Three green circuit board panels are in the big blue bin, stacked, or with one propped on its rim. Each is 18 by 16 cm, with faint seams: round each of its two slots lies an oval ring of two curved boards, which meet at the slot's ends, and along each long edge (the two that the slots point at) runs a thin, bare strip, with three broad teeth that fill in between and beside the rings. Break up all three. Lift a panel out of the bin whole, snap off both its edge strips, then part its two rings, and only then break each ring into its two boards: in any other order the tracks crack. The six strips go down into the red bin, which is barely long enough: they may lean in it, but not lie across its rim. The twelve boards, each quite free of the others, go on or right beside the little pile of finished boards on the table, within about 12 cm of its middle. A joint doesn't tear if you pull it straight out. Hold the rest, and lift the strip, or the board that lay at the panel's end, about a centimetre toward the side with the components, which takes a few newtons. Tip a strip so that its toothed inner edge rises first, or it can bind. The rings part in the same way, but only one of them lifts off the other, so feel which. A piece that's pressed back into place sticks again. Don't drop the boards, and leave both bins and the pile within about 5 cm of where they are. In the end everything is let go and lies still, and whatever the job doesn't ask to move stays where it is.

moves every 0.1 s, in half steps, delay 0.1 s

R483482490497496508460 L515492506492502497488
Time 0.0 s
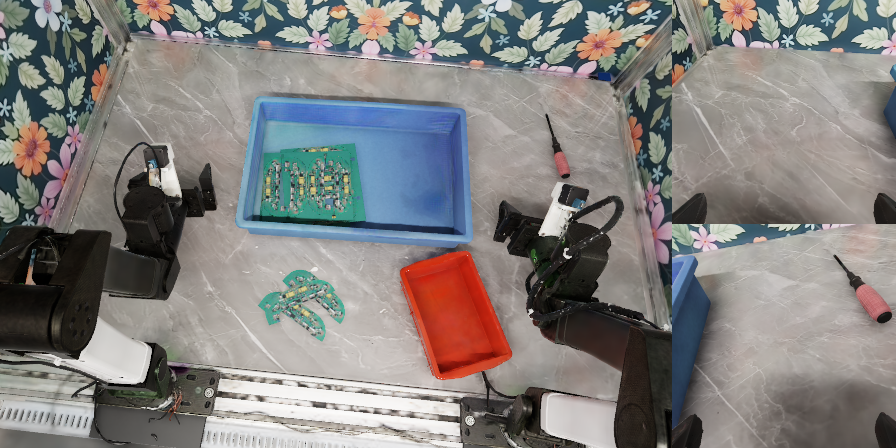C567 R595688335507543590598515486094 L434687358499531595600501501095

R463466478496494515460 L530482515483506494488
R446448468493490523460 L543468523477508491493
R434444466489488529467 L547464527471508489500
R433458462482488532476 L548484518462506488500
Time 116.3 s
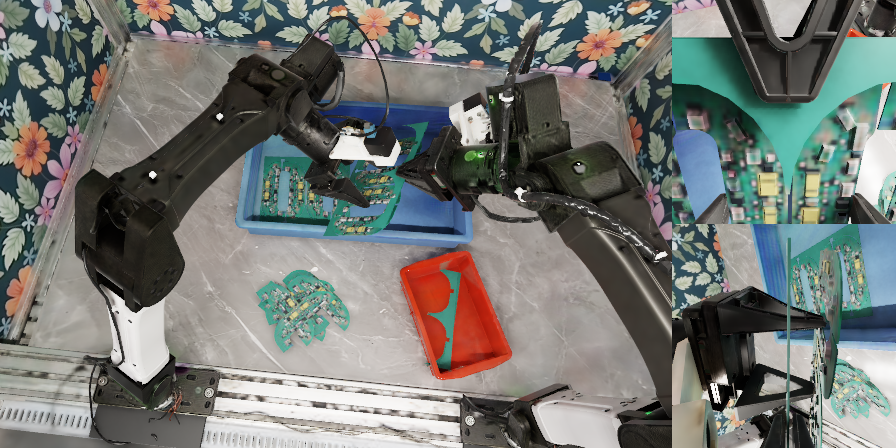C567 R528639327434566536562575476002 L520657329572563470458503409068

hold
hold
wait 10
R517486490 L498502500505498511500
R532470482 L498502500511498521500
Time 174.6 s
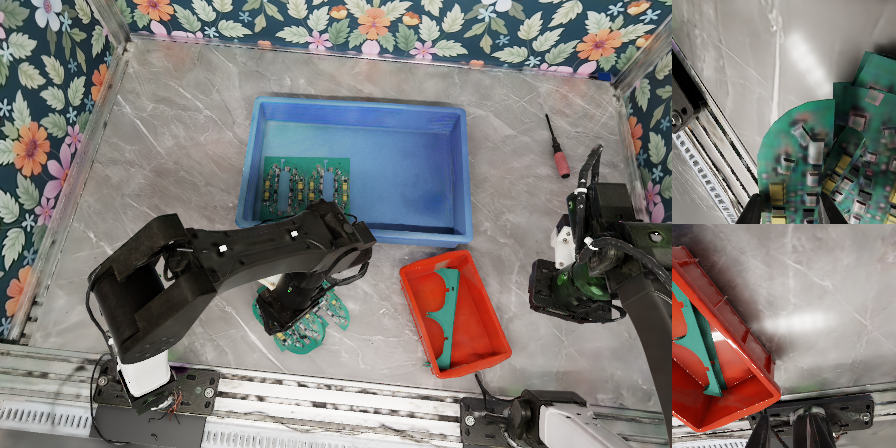C567 R584670286500600500596500473017 L479694284464587465561550561032

L476484483493494513490
L476488485493494513490
L478488484493496511490
L478488484493496511490
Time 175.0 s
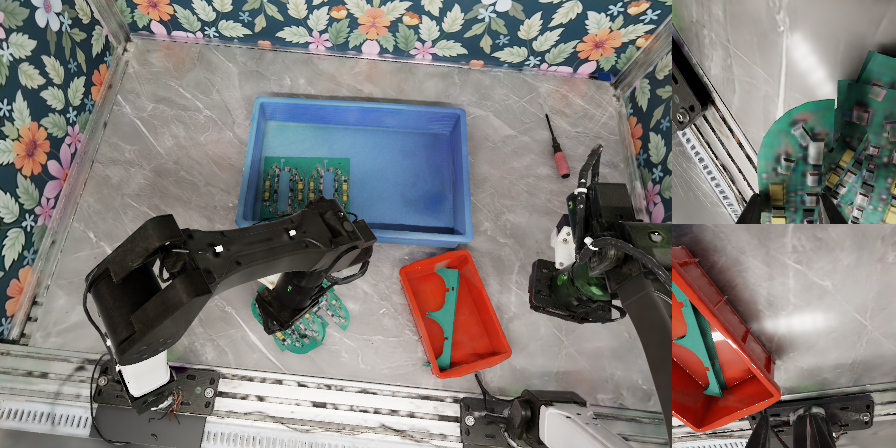C567 R584670286500600500596500473017 L479693284463586465560551561032

L480490486495496511490
L485494490497496506490
L489498493
L493500495
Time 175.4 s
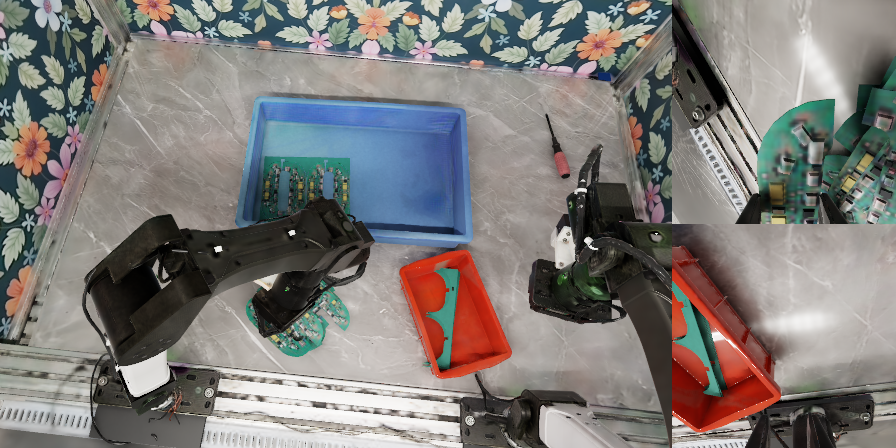C567 R584670286500600500596500473017 L477692282460584463558554561032

hold
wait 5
L507506509507502493490
L514510514512504486490
L527516525523508475490
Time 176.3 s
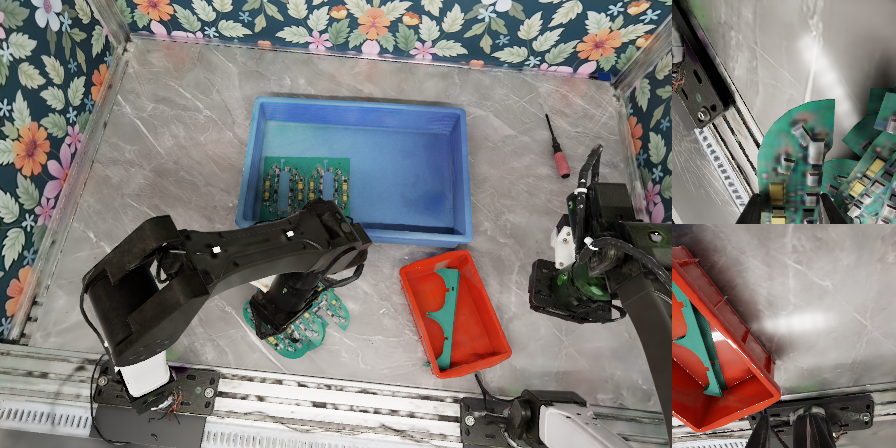C567 R584670286500600500596500473017 L476692282461584463557554561032

L538522536532512466490
L545528543538514461490
L550530548541516459490
L554532552543518459490
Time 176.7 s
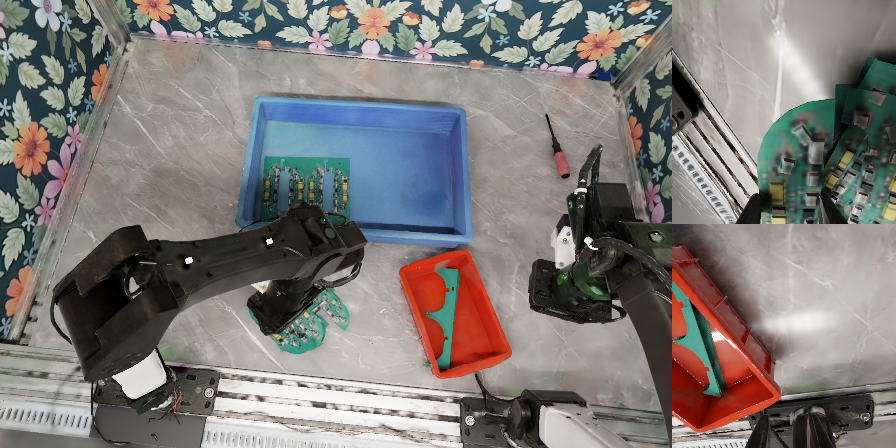C567 R584670286500600500596500473017 L479694285474593475566536566032

L559530555545518456490
L559532553542518461490
L558530552538516463490
L552530544531514472490
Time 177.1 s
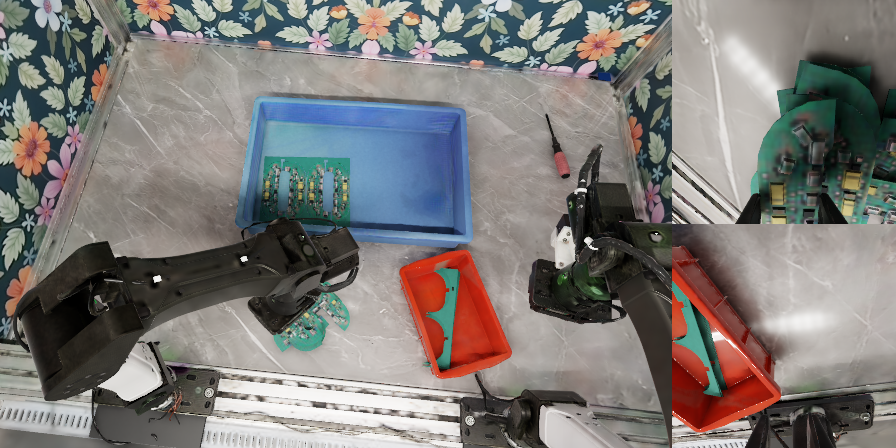C567 R584670286500600500596500473017 L483699289488599491573515566032

L544528535524512479490
L538516530518510484490
L533508524515510488490
L529504521513508490514
